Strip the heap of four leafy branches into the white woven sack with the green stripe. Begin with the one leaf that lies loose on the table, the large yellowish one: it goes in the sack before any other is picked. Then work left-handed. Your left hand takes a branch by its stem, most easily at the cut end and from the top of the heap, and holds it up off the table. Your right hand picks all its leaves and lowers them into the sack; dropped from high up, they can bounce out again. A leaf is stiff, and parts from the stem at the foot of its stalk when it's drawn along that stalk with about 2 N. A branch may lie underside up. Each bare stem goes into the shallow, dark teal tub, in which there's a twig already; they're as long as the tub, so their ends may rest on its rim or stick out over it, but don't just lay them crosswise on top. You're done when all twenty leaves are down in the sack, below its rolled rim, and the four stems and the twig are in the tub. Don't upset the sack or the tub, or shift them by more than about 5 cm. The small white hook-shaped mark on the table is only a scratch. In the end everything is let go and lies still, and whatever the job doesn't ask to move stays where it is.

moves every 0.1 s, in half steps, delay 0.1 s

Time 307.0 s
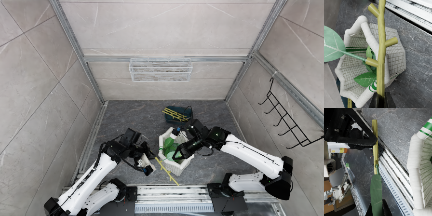C550 R515667311428565475549573548007 L489679314565576506436559451008

R516474505 L478534480489498515492
R514484495 L485528487493498511492
R514486495 L487524491495498508492
R512486495 L489522493495498507492
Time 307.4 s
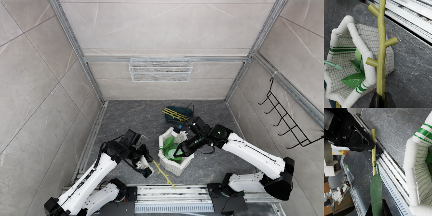C550 R515666313428565476549572549007 L487681313562578504434555449008

R512484495 L491520493497500506492
R510486495 L492516495497500506492
R508486495 L496508498
R504492496 L498504498
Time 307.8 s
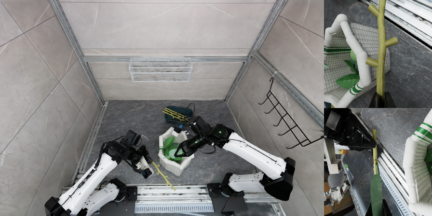C550 R517665312428565477549572550007 L486683312560580503433552447008

R502496498
hold
hold
hold
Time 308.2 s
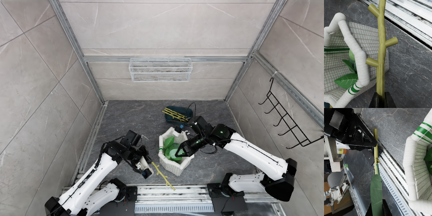C550 R517664312428565477549572550007 L486684312560580502433552447008

hold
R507506513508498499493 L483482518500490504492
R517512531518498496493 L465466535501478510492
R523518538524496494493 L456452548501472512492
R530530550533494487493 L447442555503470512492
R533538557541490482493 L440450549501472512492
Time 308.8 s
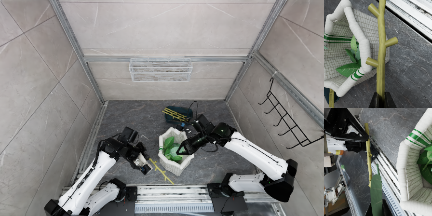C550 R520665316428566481548568555007 L481679317556582509436550441009

R526538548535490483493 L449464533499478510492
R518548543534488479493 L452470526501482510492
R513558537534486477493 L452470526501484510492
R505576534536484473493 L441462541501478510492
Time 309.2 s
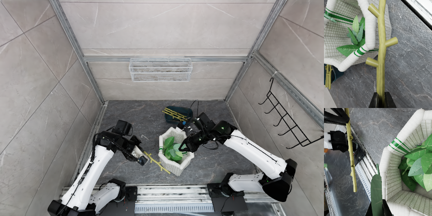C550 R523669323433574490548553570007 L473674324549586515442545432009

R499592530537482469493 L434460552501476510492
R496584524530486473493 L451470536501482506492
R492586519530484473493 L455474538503484506492
R488586521530486475493 L454474546503482506492
